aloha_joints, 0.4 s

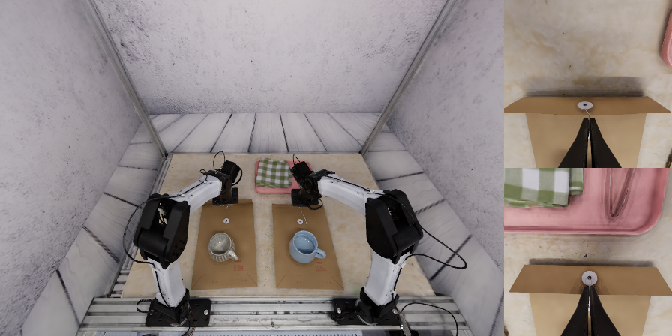R joints 25 112 80 -45 5 25, 384 -147 60, 25 1 -97, -2 -100 -1, 0. L joints -22 110 78 -44 -6 -24, 388 171 65, 27 1 -96, 5 -100 1, 0. Camera -61 60 802, 66 0 -75, 0 -100 -1
[-0.377, 1.918, 1.364, -0.767, -0.102, -0.415, 0.00, 0.441, 1.958, 1.395, -0.790, 0.095, 0.435, 0.00]

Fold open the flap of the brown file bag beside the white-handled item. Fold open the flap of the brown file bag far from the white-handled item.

[-0.336, 2.015, 1.469, -0.722, -0.119, -0.352, 0.00, 0.406, 2.045, 1.507, -0.740, 0.120, 0.391, 0.00]
